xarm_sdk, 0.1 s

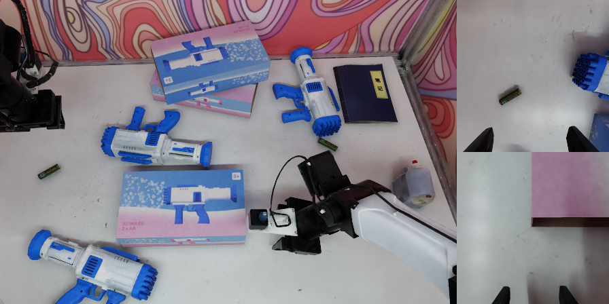R 238 -133 47, 2 49 -87, 100 -1 2, 41. L 446 335 157, 20 1 -98, 8 -100 0, 65. Camera 20 -17 795, 49 -3 -87, -3 -100 2
right.set_servo_cartesian([238.4, -133.1, 47.1, 178.8, -29.7, 90.2])
right.set_gripper_position(376)
left.set_servo_cartesian([446.1, 334.8, 157.1, 179.8, -11.6, 4.3])
left.set_gripper_position(592)

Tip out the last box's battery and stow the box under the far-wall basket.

right.set_servo_cartesian([238.6, -120.0, 37.3, 181.0, -31.2, 89.6])
right.set_gripper_position(369)
left.set_servo_cartesian([445.9, 334.7, 157.0, 179.8, -11.5, 4.4])
left.set_gripper_position(596)
